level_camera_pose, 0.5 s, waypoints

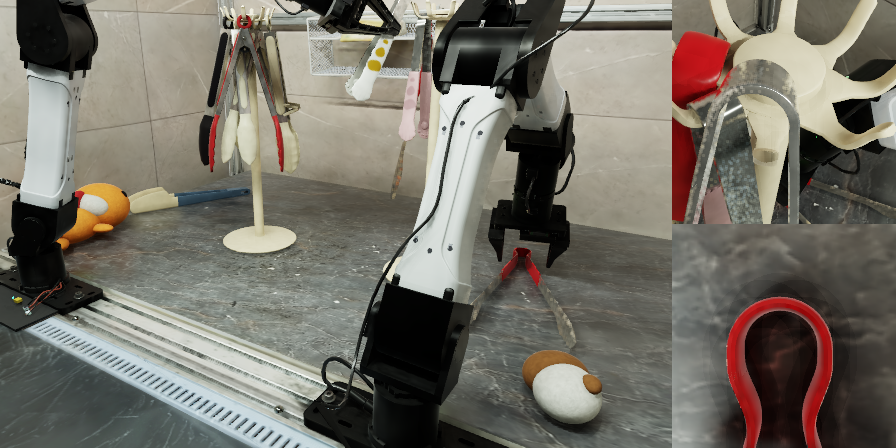R 312 343 780, 11 95 30, 94 0 -34, 72. L 74 -11 753, 89 44 14, 21 -12 -97, 4. Camera 372, 0 34 94, 100 0 0
R578586445511595530594500466072 L518497438589544514521488403004

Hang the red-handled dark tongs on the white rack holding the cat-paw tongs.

R577591445511595531594500466072 L520499438589543514521488403000
